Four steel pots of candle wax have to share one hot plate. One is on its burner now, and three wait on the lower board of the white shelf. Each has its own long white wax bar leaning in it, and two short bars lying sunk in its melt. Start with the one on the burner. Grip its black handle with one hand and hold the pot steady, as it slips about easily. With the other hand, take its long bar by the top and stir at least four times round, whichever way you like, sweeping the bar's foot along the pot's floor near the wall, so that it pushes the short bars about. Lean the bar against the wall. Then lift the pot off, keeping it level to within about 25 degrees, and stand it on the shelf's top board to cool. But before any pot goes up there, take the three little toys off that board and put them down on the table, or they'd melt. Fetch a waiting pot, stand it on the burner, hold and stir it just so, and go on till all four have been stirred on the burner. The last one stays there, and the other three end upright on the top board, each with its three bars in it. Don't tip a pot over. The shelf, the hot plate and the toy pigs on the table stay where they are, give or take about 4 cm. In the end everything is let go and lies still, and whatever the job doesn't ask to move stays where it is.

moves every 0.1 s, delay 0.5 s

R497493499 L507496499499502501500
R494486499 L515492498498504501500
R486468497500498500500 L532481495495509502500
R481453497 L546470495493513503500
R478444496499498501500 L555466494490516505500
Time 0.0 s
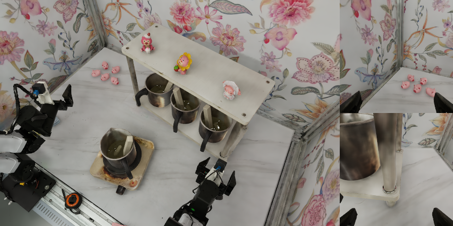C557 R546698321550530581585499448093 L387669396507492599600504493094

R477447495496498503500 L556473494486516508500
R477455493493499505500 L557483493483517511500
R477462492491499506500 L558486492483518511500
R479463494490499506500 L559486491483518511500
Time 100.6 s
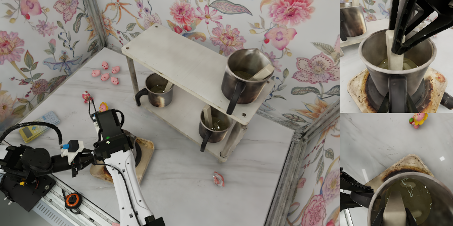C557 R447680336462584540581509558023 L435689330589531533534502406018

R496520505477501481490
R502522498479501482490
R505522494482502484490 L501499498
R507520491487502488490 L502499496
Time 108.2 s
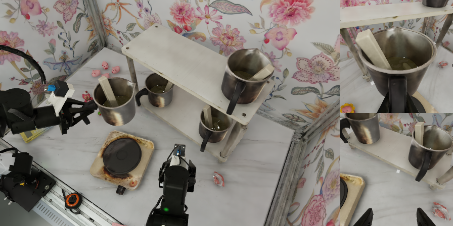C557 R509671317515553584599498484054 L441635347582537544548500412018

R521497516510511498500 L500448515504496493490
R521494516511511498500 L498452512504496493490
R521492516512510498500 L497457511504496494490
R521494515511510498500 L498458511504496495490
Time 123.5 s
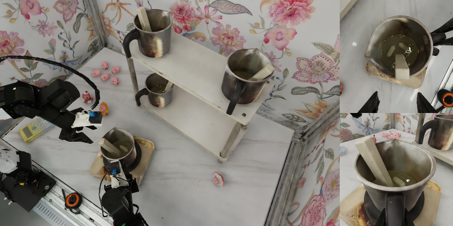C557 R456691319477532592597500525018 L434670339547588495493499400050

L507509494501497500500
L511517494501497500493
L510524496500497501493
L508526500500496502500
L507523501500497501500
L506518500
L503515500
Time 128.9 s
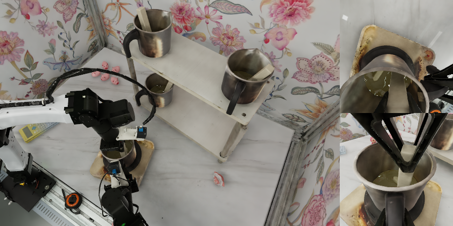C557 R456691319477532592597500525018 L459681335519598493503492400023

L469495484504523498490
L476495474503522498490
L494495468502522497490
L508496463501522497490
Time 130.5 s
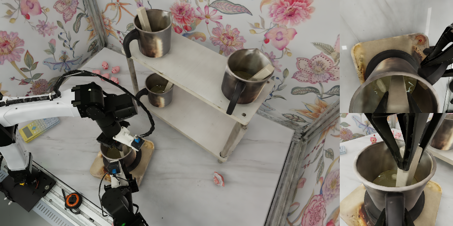C557 R456691319477532592597500525018 L459682334514597481449491415023

L470495487504502498490
L479495477503502498490
L497495471503501498490
L510496466502500497490
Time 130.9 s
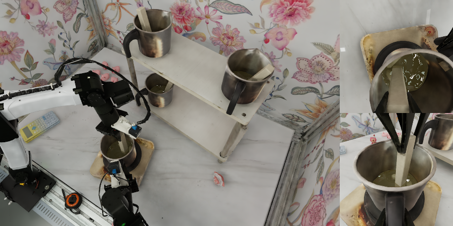C557 R456691319477532592597500525018 L454681343517596479448491415023

L522496473
L531496482500497497490
L538496495500490498490
L544497505500485498490
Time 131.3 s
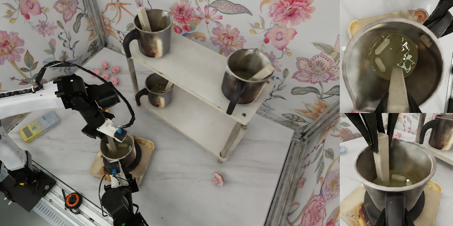C557 R455691319476532592597500525018 L445682337516597482446493416023

L540497519500480497490
L535497531501478497490
L519496539502478497490
L507496546502477497490
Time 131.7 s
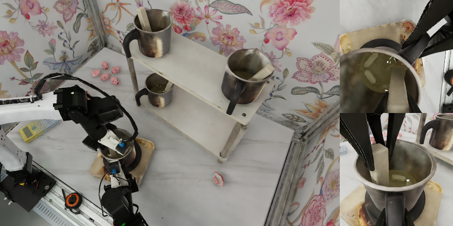C557 R455691319476532592597500526018 L451682329514597483446493416023

L490495541503477497490
L480495535504477497490
L482495523504484498490
L480495513505485499490
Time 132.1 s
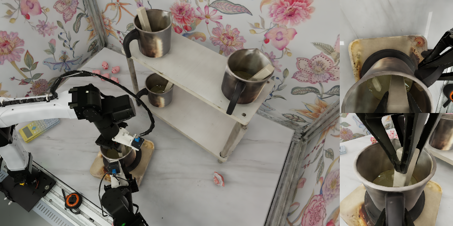C557 R456691319476532592597500525018 L459682334516597484462491408023

L482495504504486499490
L481494498503486498490
L484494499503488499490
L494494497503492499490
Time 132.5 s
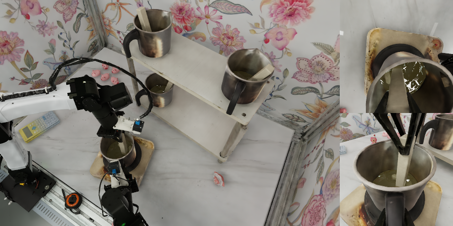C557 R456691319476532592597500525018 L454681343520597487482491402023

L501494494503495498490
L503494492503498498490
L503494491501498497490
L504495490501499497490
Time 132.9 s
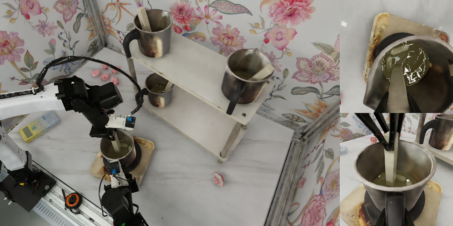C557 R456691319476532592597500525018 L448682343520598491494492400023

L504495490500499497490
L504495489500499497490
L504495491
L503495493
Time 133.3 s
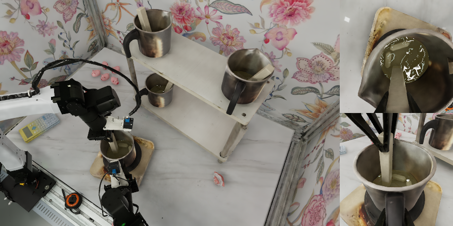C557 R456691319476532592597500525018 L447682341519598494497495400023

L503495495499500497490
L503495496499500497490
L503495496499500497490
L503495496499500497490
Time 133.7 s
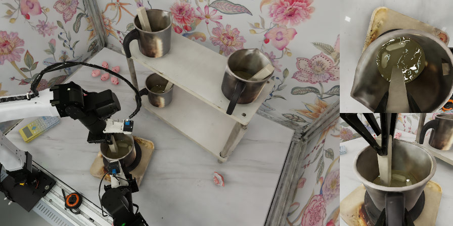C557 R456691319476532592597500525018 L447682339519598495498496400023

L502495497
L503495498
L503495499
L503495501
L503495501
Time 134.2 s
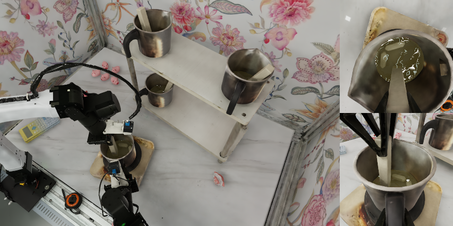C557 R456691319476532592597500525018 L447682339519598495499495400023

L503496502
L503497502
L503497502
L502498502
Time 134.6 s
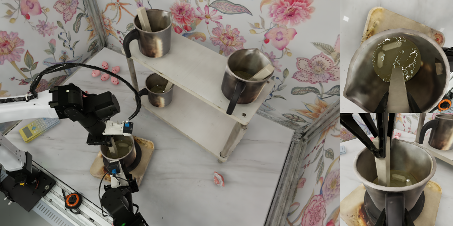C557 R456691319477532592597500525018 L447681337520598494498494400023

L502498502
L501498502
L501498502
L501498501
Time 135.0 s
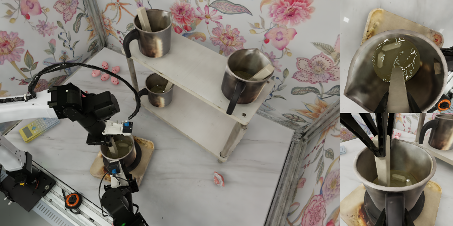C557 R456691319477532592597500525018 L448681337521598494498494400023

L501498501
L501498501
L501498501
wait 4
L498502490500502499490
L496504480499503498490
L507505476499511498490
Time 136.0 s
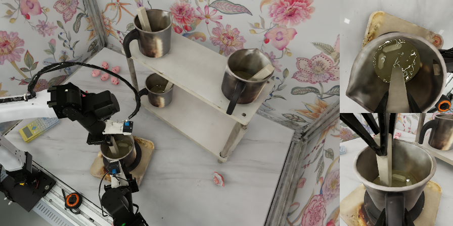C557 R456691319477532592597500525018 L448680337522597494498495400023

L517508477499517500490
L529510490499522500490
L537511500499526501490
L531511513498529501490
L522511522498530502490
L502511530498530503490
L491510531498531503490
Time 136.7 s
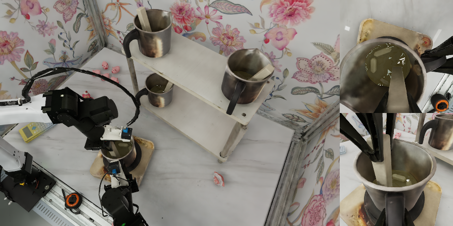C557 R456691319477532592597500525018 L452679331525596492485496401023

L477511526499528502490
R498500499 L467511519499525503490
R498500499 L461510502498519502490
R498500499 L454510491498513503490
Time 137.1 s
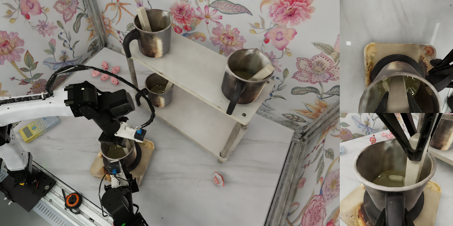C557 R456691319478532592597500524018 L462678337524596485461495408023

L460510478498499504490
L470510467497488505490
L490510463497480505490
L505510462497475504490
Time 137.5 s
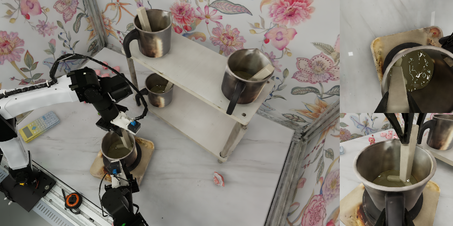C557 R456691319478532592597500524018 L456678345522596481442498419023

L519512473497471504490
L526513483497468504490
L531512498498467504490
L537512509498467504490
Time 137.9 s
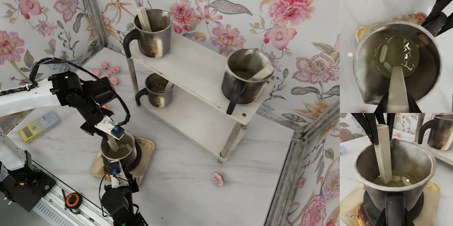C557 R456691319477532592597500524018 L445678337522596483445497417023

L535511523499468504490
L530510531499470504490
L510510537499479504490
L495509541499487503490
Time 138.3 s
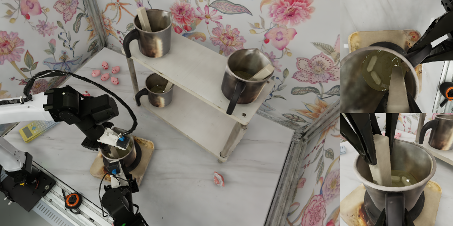C557 R456691319476532592597499525018 L452679329524596487467495406023

L478509535499494503490
L468509526499498503490
L459510512501500503490
L457509500502501504490
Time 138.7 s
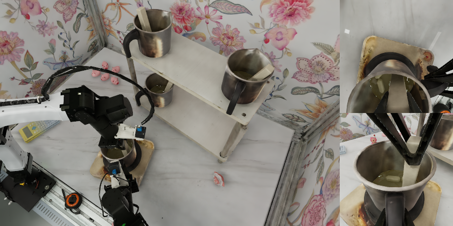C557 R456691319477532592597499525018 L461679336526596494494495400023

L469510496502501504490
L485510486500502504490
L495511481500501504490
L498513477499501504490
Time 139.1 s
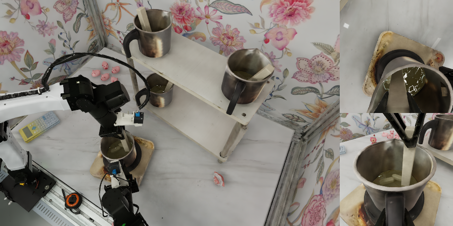C557 R456691319477532592597499525018 L455678344527596492501492400023

L494512482500500497490
L490511490501498491490
L486512495501498488490
L489512497501499488490
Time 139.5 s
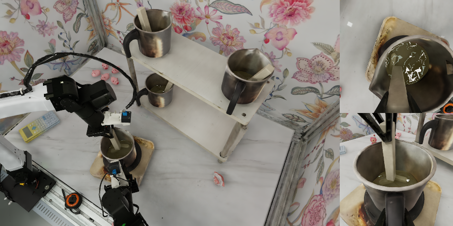C557 R456691319477532592597499525018 L448678343526596495500495400023

L495511499501499487490
L500509500500499489490
L501507501500499488490
L501506501500500487490
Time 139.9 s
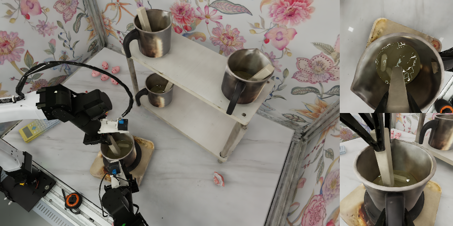C557 R456691319477532592597499525018 L445679337534594496499497400023

L499507500500500487490
L501505499500500491490
L503506500499500495490
L503507500
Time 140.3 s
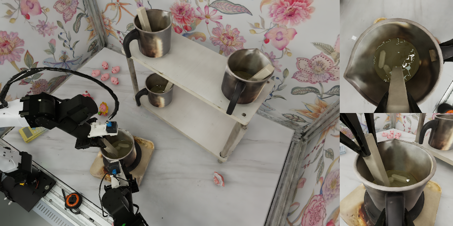C557 R456691319477532592597499525018 L442680336544590499499499400023

L503509500
L502509499
L501510499
L501509499
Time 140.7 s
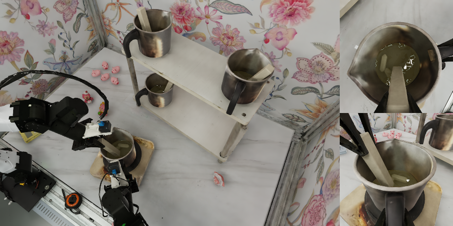C557 R456691319476532592597499525018 L441680336554584500499501400023

L501506500
L502502500
L501502500
L500502500
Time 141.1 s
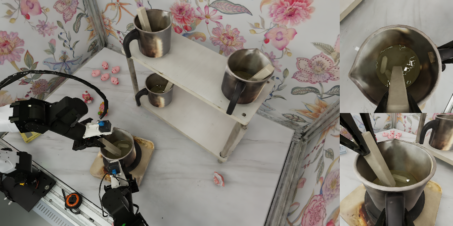C557 R456691319476532592597499525018 L442681336555584500499500400023

hold
hold
hold
L500501500500500501516
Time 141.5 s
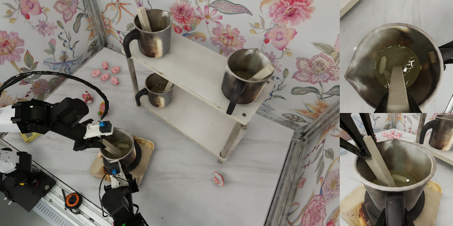C557 R456691319476532592597499525018 L442682336555584499499499400023

L500501500500500501516
L499500500500500501515
L497501500
L497501500
L497501500
L494495499
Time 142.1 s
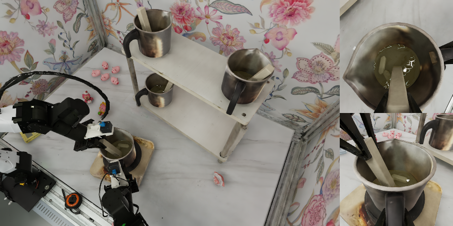C557 R456691319476532592597499525018 L443682336555583499499499400037

L491489499
L484476499
L480465500
L481464499
L484467498501502498500
L486475496
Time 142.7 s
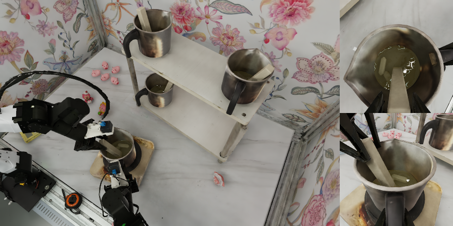C557 R456691319476532592597499525018 L442681336554584498499498400038

L487482500501500498500
L488485505502497495500
R500494500501500501490 L483484514503491491506
R500488500502500502490 L478484522504487487506
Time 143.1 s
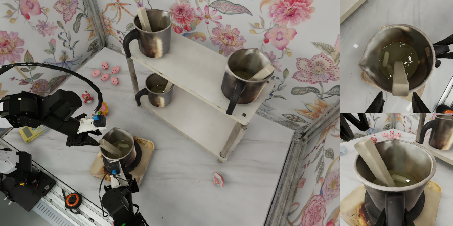C557 R456691319476532592597500525018 L437672337554584499501498400038

R501473501504501503490 L476487525504484487507
R501458502506501505490 L480486525505484486500
R499451504508501506490 L488486520504487487500
R500439508509502507490 L491487520504488488505
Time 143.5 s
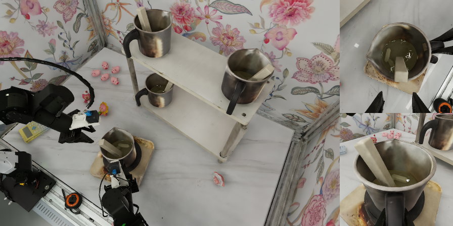C557 R456691319476532592597500525018 L433668339555583502505499400040

R502431510510504508490 L491488521504489488505
R505425510510505508490 L490488522505488488500
R506436509510505508490 L494489515504492489500
R509439509508506507490 L499490517505493488500
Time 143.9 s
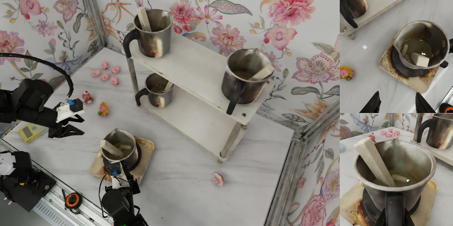C557 R458689317478534591597498524018 L424664346562577515522501403047

R512441508506507505490 L503491522505492487500
R514436508505508505490 L504493528506491486500
R511439507507507506490 L506490522506493488500
R512436506508507507490 L516491523507496487505
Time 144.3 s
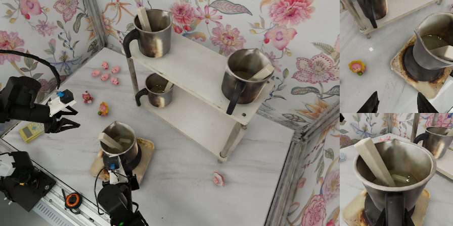C557 R459675319481530593598499520018 L419663353565572526536501407051

R513436506507508506490 L524493524507498487505
R516433506506509505490 L528499529507498486500
R513440506507507506490 L524496525507499488500
R513442506507508505490 L526496523507500489500
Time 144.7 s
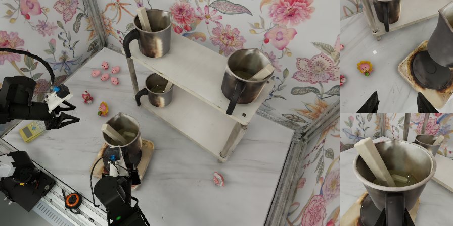C557 R463665321488533594599498513018 L417664359567567533545500411051

R514446506505508504490 L529493522508501488500
R515442507504508503490 L533494523509502488500
R513446506505507504490 L528494518508502490500
R515444505506508505490 L528495518508502490500
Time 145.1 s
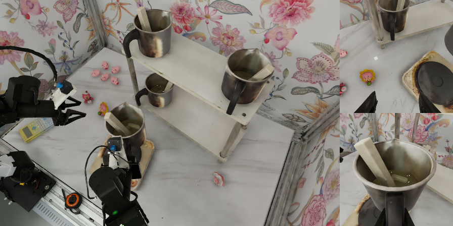C557 R467652323495532595600498506018 L423667365570561536547498412055

R516444504506508504490 L530494517508502489500
R517441506505509504490 L534497519508503489500
R514449504506508504490 L528496515507502490500
R515448503506508504490 L528494515508502489500
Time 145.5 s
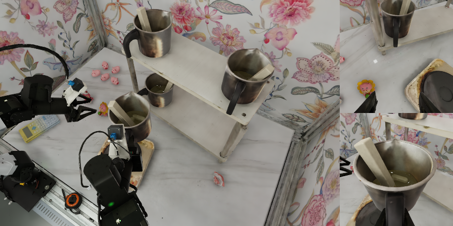C557 R471641324502533594600497499018 L429671372572558538548498412055

R517448502505508503490 L530492516508503489500
R519444504504509503490 L533495518508503489500
R516450503505508503490 L527495514507503490500
R515454501505508503490 L528489514508503489500
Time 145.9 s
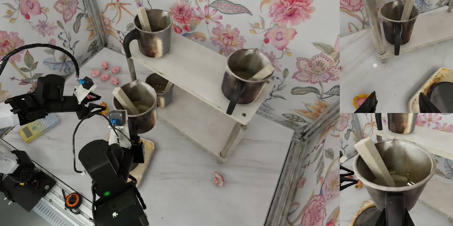C557 R474629326509534594600497491018 L437674378575554538547498412055

R514461500504507502490 L528486513509503488500
R513464501504507502490 L529488513508503489500
R513466501504506502490 L527486512508502490500
R512469499505506503490 L524481511508502490500
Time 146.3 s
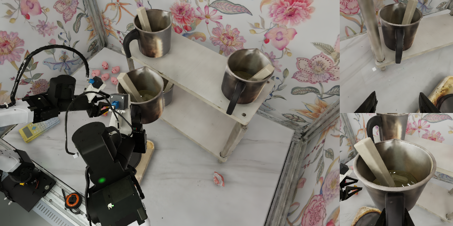C557 R478617328516534593599497484018 L443679383577551538546498411055

R509474499505504503490 L520476509508502490500
R508477498506504503490 L517476508508502490500
R507479499506503503490 L516479507507502491500
R506477500506504503490 L516481507506502492500
